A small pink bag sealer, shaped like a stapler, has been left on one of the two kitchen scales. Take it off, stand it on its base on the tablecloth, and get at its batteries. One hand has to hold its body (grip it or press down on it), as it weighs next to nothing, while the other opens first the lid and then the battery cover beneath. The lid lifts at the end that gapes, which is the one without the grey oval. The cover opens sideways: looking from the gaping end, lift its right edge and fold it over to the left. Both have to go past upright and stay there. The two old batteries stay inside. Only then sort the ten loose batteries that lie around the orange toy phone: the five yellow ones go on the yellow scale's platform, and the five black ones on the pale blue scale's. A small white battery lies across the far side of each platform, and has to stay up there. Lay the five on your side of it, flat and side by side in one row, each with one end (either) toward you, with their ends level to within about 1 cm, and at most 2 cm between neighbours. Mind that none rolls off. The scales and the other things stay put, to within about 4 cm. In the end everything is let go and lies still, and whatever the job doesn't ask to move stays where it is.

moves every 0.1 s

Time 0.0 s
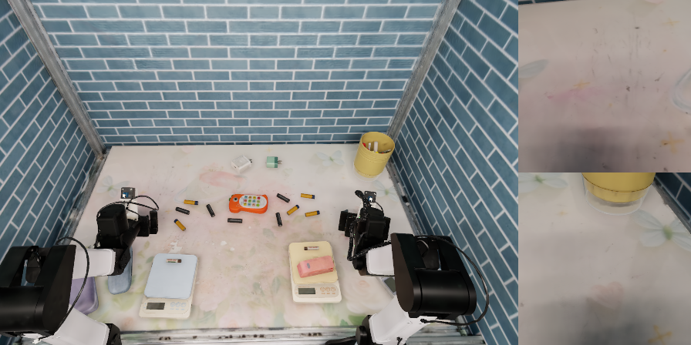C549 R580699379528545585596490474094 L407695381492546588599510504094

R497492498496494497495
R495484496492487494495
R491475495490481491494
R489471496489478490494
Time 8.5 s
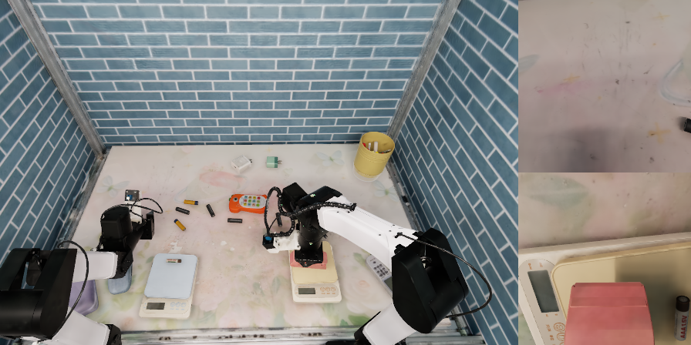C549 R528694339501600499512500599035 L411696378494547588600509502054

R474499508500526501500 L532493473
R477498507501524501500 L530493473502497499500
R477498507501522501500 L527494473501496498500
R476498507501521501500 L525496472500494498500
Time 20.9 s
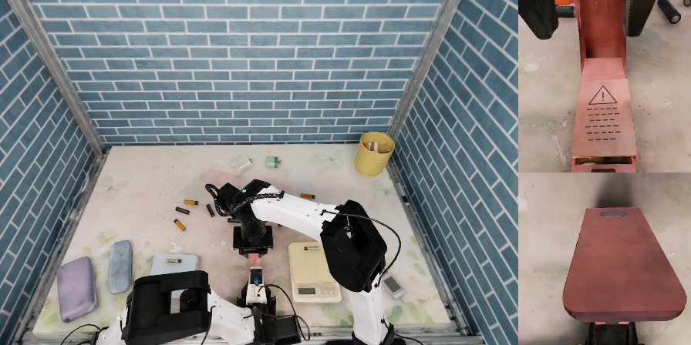C549 R494697343501600495600500502029 L496714333498540592600501502032

R499510540505500500500 L501503500
R498513548503499500500 L501503500
R497515540 L501503500
R498518536500497499500 L500503501
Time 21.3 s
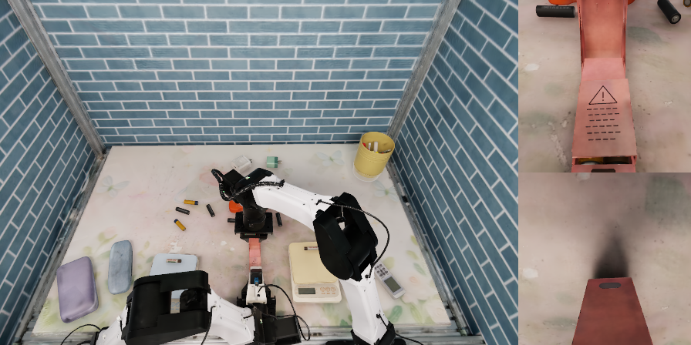C549 R495699357499600500600501499029 L496714333498540592600501502032

R498518534499496498500 L500503501
R497516527499496499500 L500503501
R500515517498496498500 L501503500
R502511494497501502531 L501503500
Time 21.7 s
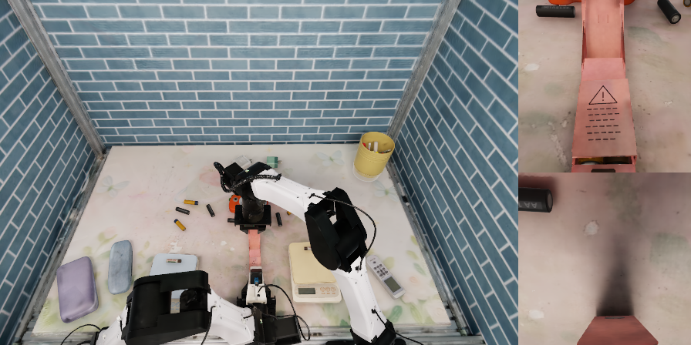C549 R494702365499600501600501500036 L496714333498540592600501502032

R499508479497505507531 L501503500
R500508468497509511517 L500503501
R496500468498513516500 L500503501
R490495479499515521500 L500503501
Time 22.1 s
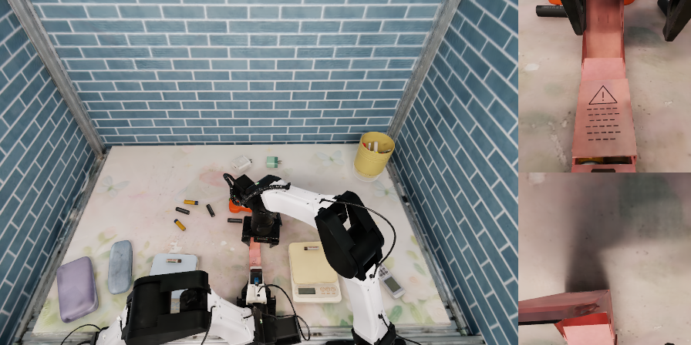C549 R499705355494600498599506490059 L496714333498540592600501502032

R486497487498516523500 L501503500
R487501491496517523500 L500503500
R489503493495517523500 L501503500
R491503495495518523500 L500503501
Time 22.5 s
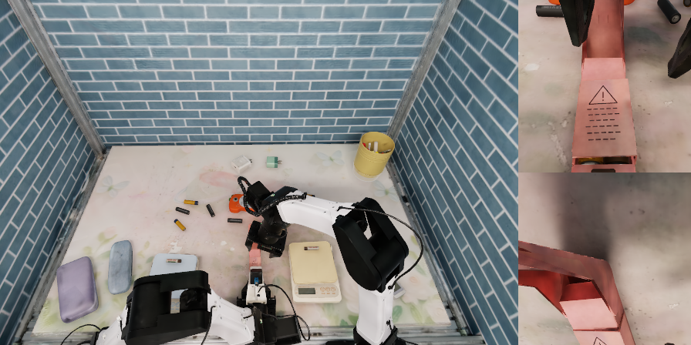C549 R499706350478598497595520475059 L496714333498540592600501502032

R489501497496517524500 L500503501
R486505499497513520500 L500503501
R484507502497509517500 L501503501
R484508503498505513500 L500503501
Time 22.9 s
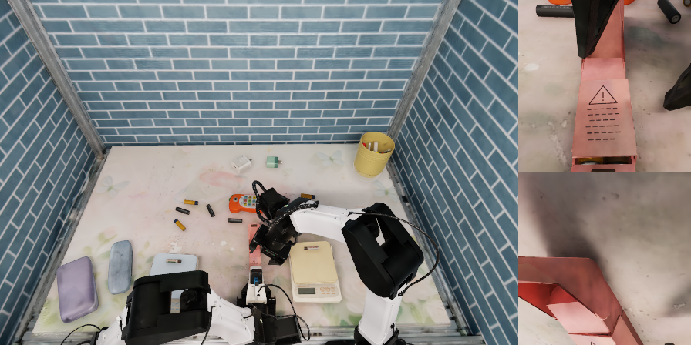C549 R499709348462592498585534459059 L496714333498540592600501502032

R487508503498504511500 L501503500
R490508502498502508500 L501503500
R489507501498501506500 L501503500
R488506501498500505500 L500503501
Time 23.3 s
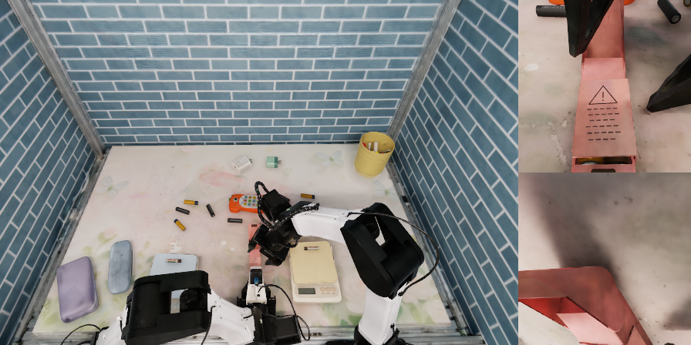C549 R497710349456590500581539456059 L496714333498540592600501502032

R487507499498499504500 L500503501
R487509498497499503500 L500503501
R489509498497499502500 L501503500
R490507497497498502500 L501503500
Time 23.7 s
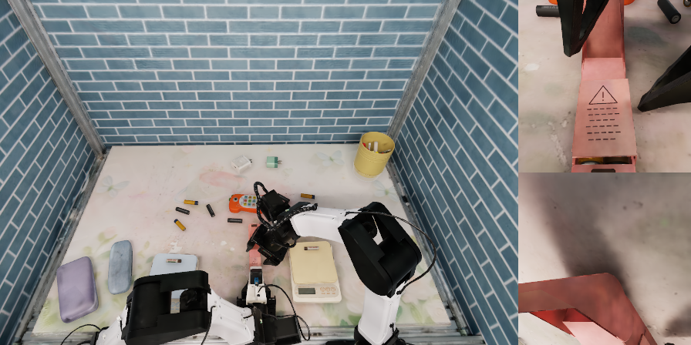C549 R496711350456590501580540455059 L496714333498540592600501502032

R491505498498498502500 L501503500
R491504498498498502500 L500503501
R491504498498498502500 L500503501
R492504499498498502500 L500503501
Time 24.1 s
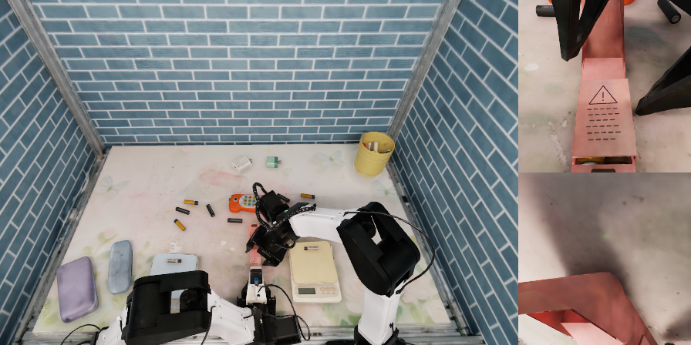C549 R495711349456590500580539455059 L496714333498540592600501502032

R493503500499498502500 L500503500
R494500501 L500503500
R495498502 L500503501
R497498501 L500503501
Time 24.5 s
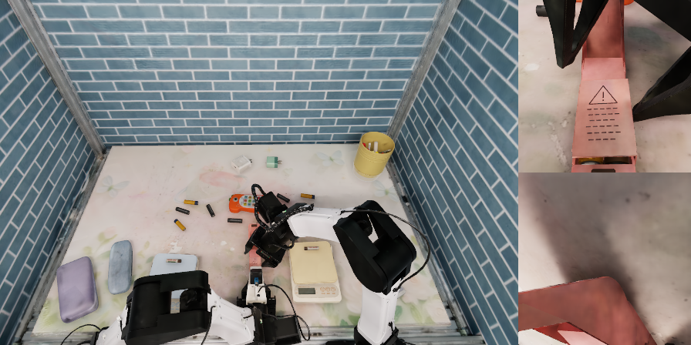C549 R494712349455589498580539455059 L496714333498540592600501502032

R497498501 L500503501
R497498501 L501503500
R497498501 L501503500
R497498501 L501503500
R497498501 L500503501
R497498501 L500503501
R497498501 L500503501
R497498501 L501503500
R497498501 L501503500
R495498501 L501503500
R492498501 L500503501
R492498501 L500503501
R492498501 L500503501
R492497501 L501503501
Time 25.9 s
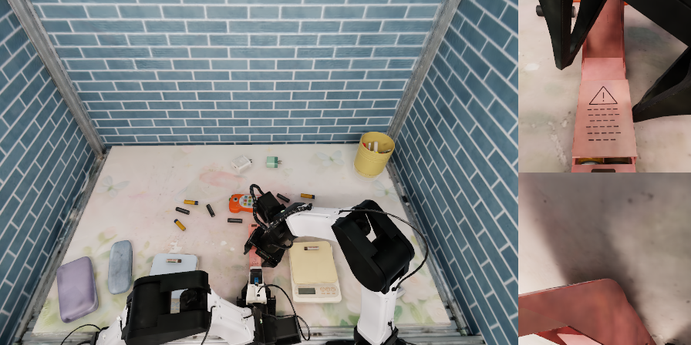C549 R494713349457590498581538455059 L496714333498540592600500503032

R492497501501500503500 L501503500
R492497501501500503500 L501503500
R492496501501500503500 L501503501
R491494501501500503500 L500503501
R490492501500500503500 L501503501
R490487502500500503500 L501503500
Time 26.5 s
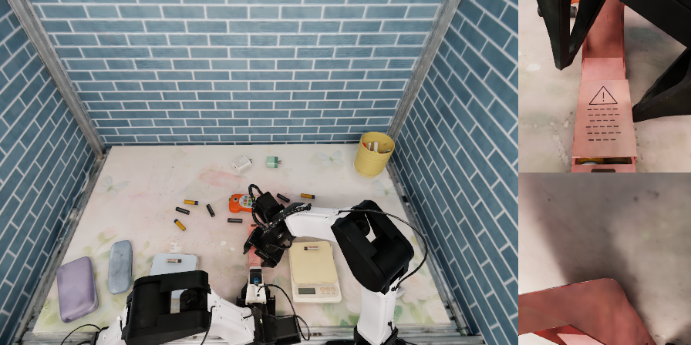C549 R494713349457590498581538456060 L495714333497539592600501503032

R491483501500500504500 L502503500
R493479500500500504500 L503503500
R494477499500500504500 L504503500
R492475499500500504500 L504503500
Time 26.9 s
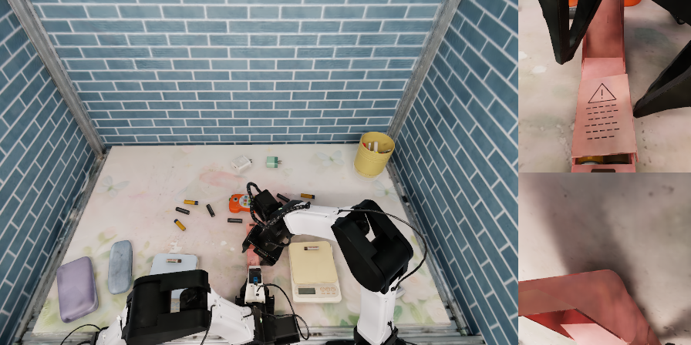C549 R493711349458591498582537455060 L494714334496539592600503504032

R490473499500500504500 L504503500
R484475499503496501500 L504503500
R478478498505492497500 L504503500
R472483497507488493500 L504503500
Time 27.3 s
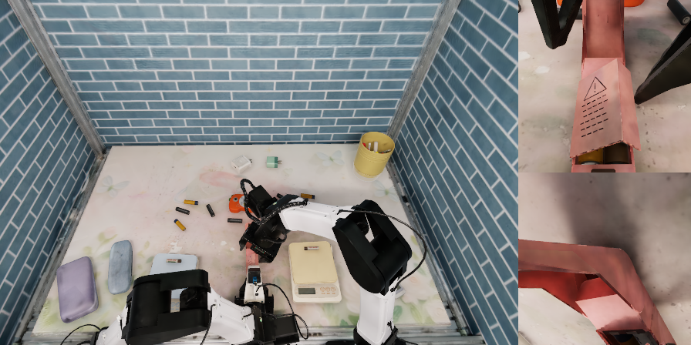C549 R490706349462593498585534459060 L494714334495539592600503504032

R469490495507484490500 L506503500
R476504493506483484500 L506503499
R500519493503485474500 L506503499498502498490
R515524495503486468500 L506503499498502498490
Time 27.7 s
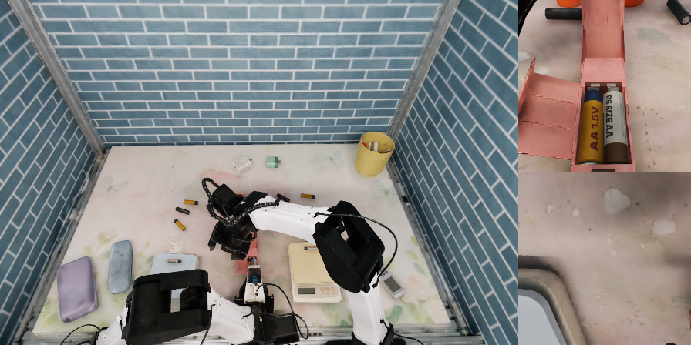C549 R471701347461592499590538478060 L494714334495539592600503504032

R522524495503485466500 L506503499498502498490
R528521495502488468500 L505503499
R533518496501491471500 L505503499
R538514498500496476500 L504503499
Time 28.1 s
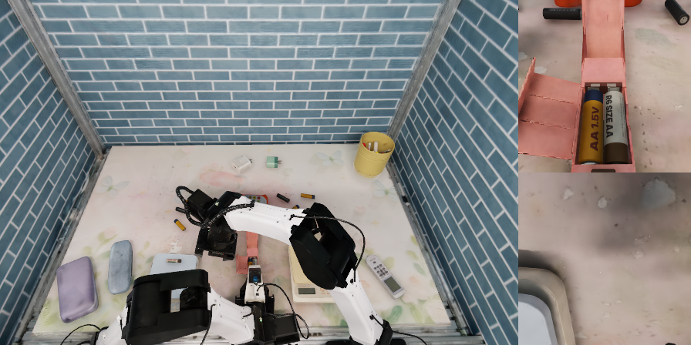C549 R465704346477597499597523494060 L494714334496539592600503504032

R539511500500499479500 L504503499
R539510501499500482500 L504503499
R536510501499500483500 L504503499
R539502501499500484500 L504503499
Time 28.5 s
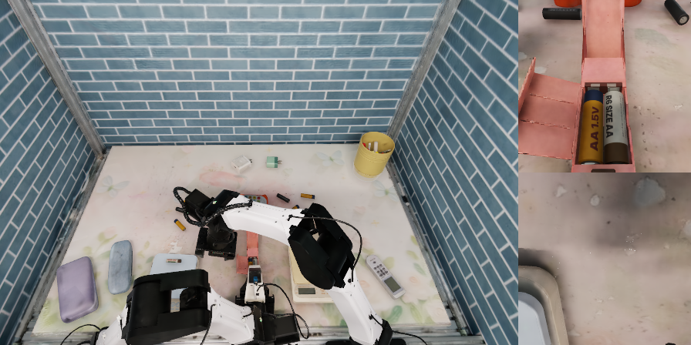C549 R466703345481598499598519495060 L494714334496539592600503504032

R543493501499500485500 L504503499
R546481502500501485500 L504503499
R548469503500501486500 L504503499
R548469504501501488500 L504503499
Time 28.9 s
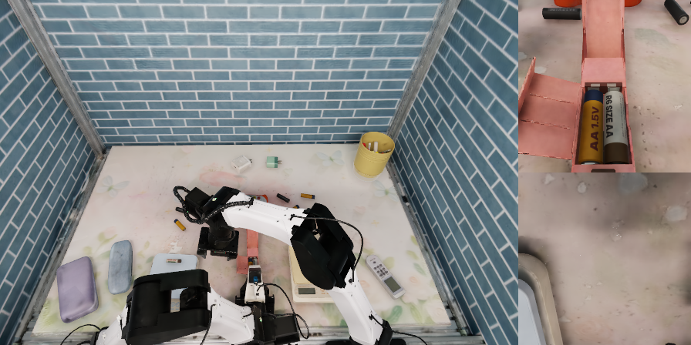C549 R468699344483599497599516496060 L494714334496539592600503504032

R548475504502501488500 L504503499
R549488503501501487500 L504503499
R548497502500501486500 L504503499
R549502501499501486500 L504503499
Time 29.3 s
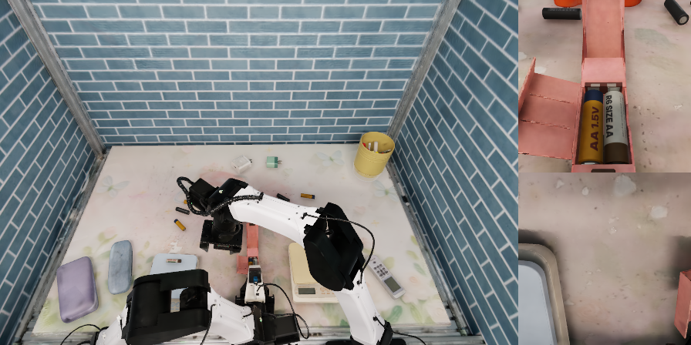C549 R471693345482598499598518497060 L494714334496539592600503504032

R550502501499502486500 L504503499
R549500501500502487500 L504503499
R544499501500501487500 L504503499
R540500501500501487500 L504503499
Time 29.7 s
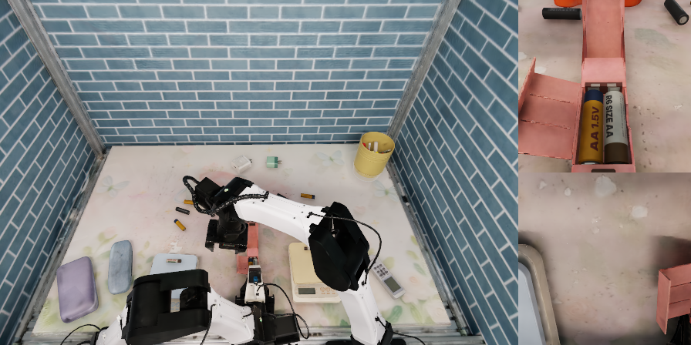C549 R474693345483598498598517496060 L494714334496539592600503504032

R538502501500501487500 L504503499
R538503501500501487500 L504503499
R538503501500502487500 L504503499
R538503501500502487500 L504503499
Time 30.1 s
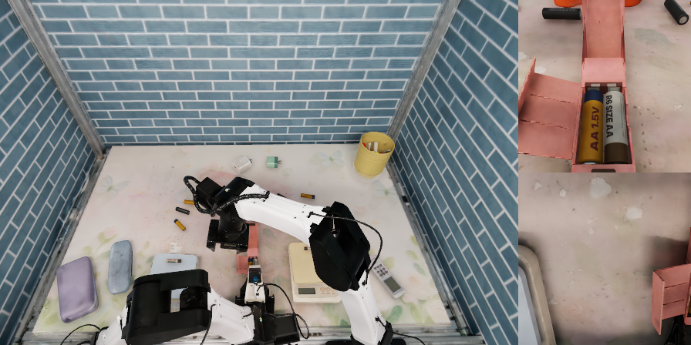C549 R475693345484599499599516497060 L494714334496539592600503504032

R534502500500502488500 L504503499
R525501499500501491500 L504503499
R515500497499500494500 L504503499
R508501497499500496500 L504503499
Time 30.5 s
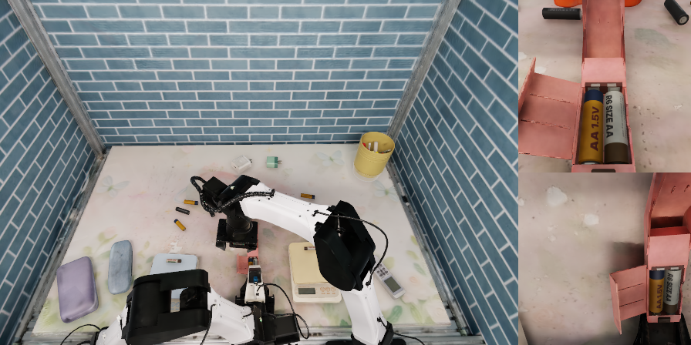C549 R483693346492600500600508495060 L494714334496539592600503504032

R504501498 L504503499
L504503499
L504503499
R498501500 L504503499
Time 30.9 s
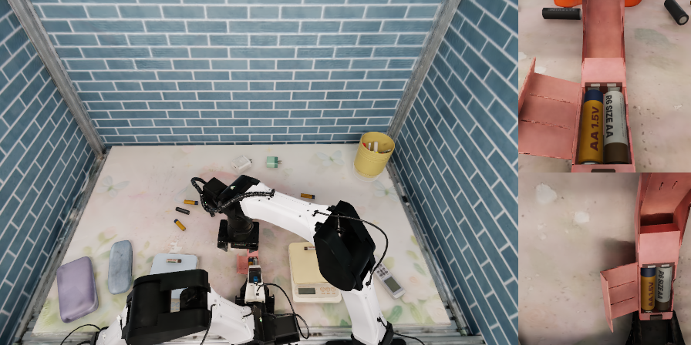C549 R484693346494600499600506495060 L495714334496539592600502504032

R498501501 L504503499
R498501500 L504503499
R498501500 L504503499
R498501501 L504503499
L504503499
L504503499
R509497507499505500470 L502503499498501499519
R519494514499510500470 L500503500498501499519
R529493521499516500484 L500503500498501499517
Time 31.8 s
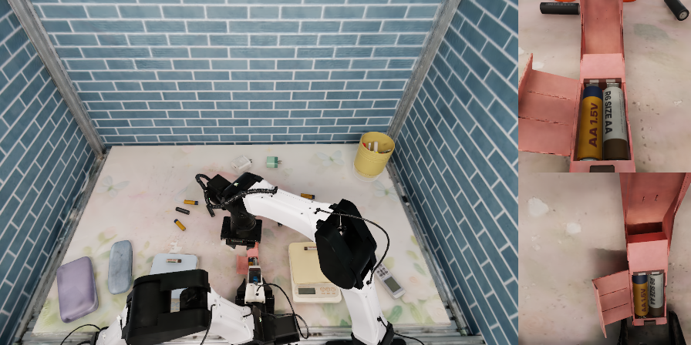C549 R487693349494600499599506490031 L495715334496541591600501503049

R533492522499520500500
R535493521499522500500 L500492490499500499500
R536494520499523499500 L500483480499499499500
R527496513499517499500 L499482479
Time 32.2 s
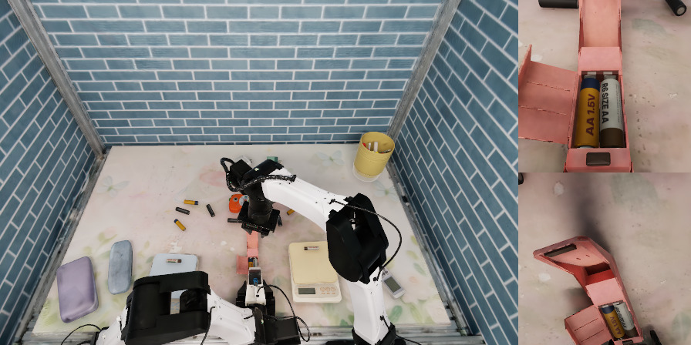C549 R498691358494600500594505468031 L496715331497543590600500503049

R526497512499516499500 L499469480496495497480
R526498512499516499500 L497455486495490494480
R527497513499516499500 L497446490495487493489
R532497517499519499500 L491436502498486491500
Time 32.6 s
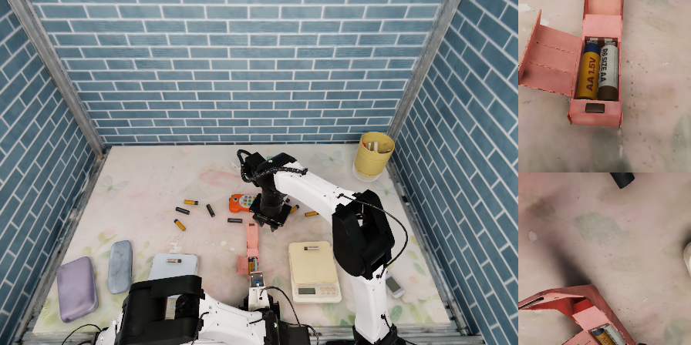C549 R506692364495600500588505453031 L497711323492558581599498511030

R535497520499521498500 L484432513499485491500
R527497515500517498500 L483439518502488493500
R528496517500517498500 L478449529501487492500
R529496521500518498500 L474460537500486491500
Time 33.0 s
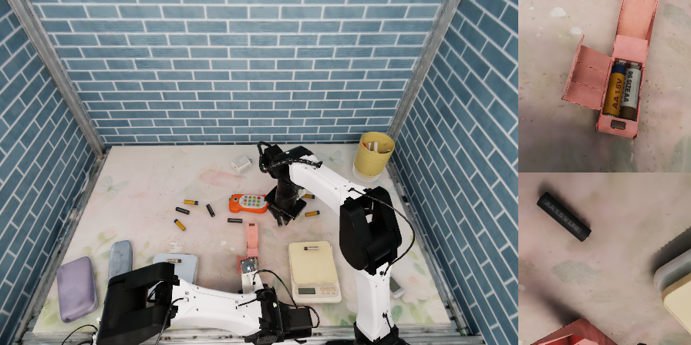C549 R516691370496600500577503437031 L492702325486568572596493526030

R524496519500516498500 L477466535502488492500
R526500519499516498500 L475470537502489492500
R526505517498516497500 L474473538502490493500
R526507517497516497500 L472474539502490493500
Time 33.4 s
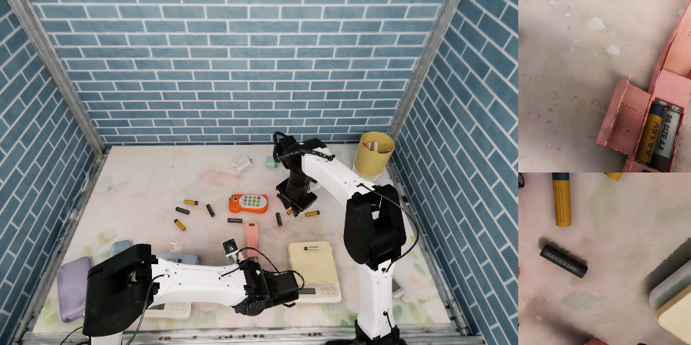C549 R524690376496600501566504425031 L484701333480577560591491541030

R526509518497517497500 L473473545502489491500
R526512518498518497500 L473473546502489491500
R524514516498517497500 L474474544503490492500
R522519515498518497500 L473475544502490492500
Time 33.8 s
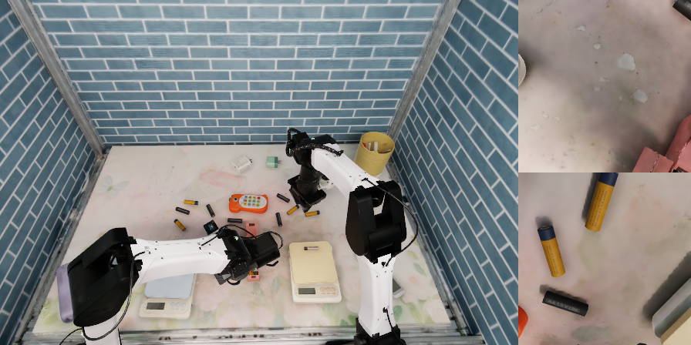C549 R531692381497600500553502415031 L476700342479585549584489554030

R520522517499518497500 L472476544502490493500
R519523517499518498500 L472476544502491494500
R517527517500517498500 L472474546502490494500
R516529516500517498500 L473472548503490493500
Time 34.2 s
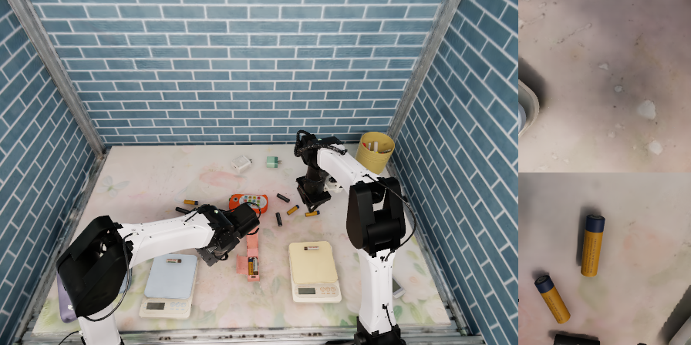C549 R538698385498600500536500407031 L466700353482592534574489567030

R513531514500516498500 L472472547503490494500
R509525508499512497500 L468476545501490496500
R506519503498507497500 L466480544499490498500
R503512501498504498500 L466484543498490499500
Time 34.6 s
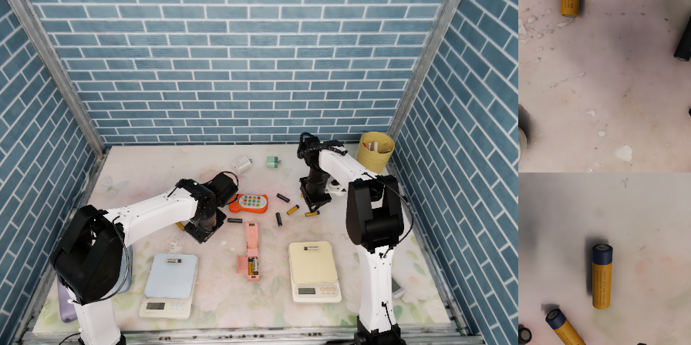C549 R540702388498600500526501404031 L460698363489596526564487576030

R503510499498502498500 L463487542497490500500
R503510499498502498500 L461488540496490500500
R503510499498502498500 L463488537497491501500
R502509498 L462494536496490501500
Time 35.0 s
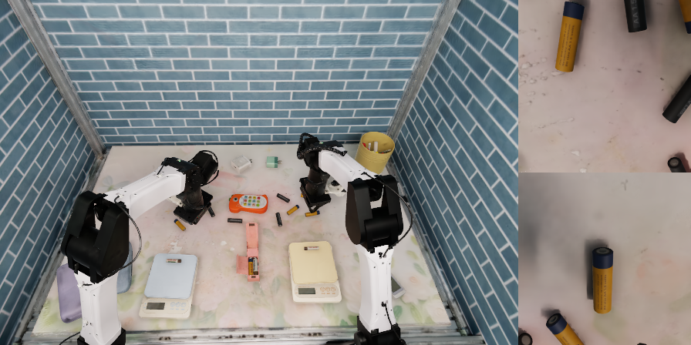C549 R540704388499600500524500403031 L451698375497599512551491586030

R502507498 L464499532496491502500
R501503498 L465502529496491503500
L470499522498494505500
L474497518500495506500
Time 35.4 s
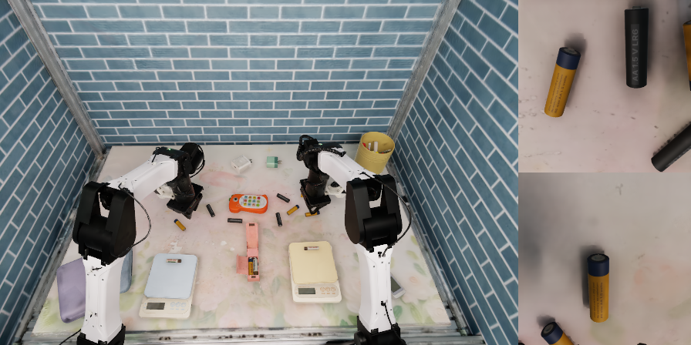C549 R541705388500600499524499403031 L445703382503600502542497591030

L476497516501496506500
L476497517502496507500
L475498517502496508500
L475497516503497508500
